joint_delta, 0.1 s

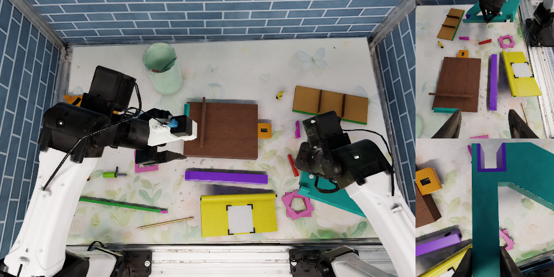R joints 19 84 74 -72 8 38, 276 -242 168, 18 -9 -98, -35 -93 2, 28. L joints -18 99 111 -85 42 65, 292 88 312, -1 -71 -71, -100 1 0, 55. Camera 154 18 868, 26 2 -97, -1 -100 -2

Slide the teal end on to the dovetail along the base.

R565456513487450371472 L500500500500500500499
